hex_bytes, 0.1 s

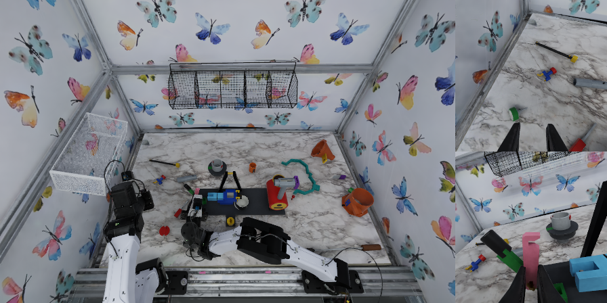R -133 790 404, 0 0 100, 97 24 1, 15. L -328 710 375, -23 61 75, 95 -1 30, 29. Camera 881, 0 77 63, 100 0 0

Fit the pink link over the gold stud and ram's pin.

8018137FF7FF8048DDFFF800800800800800800AE7
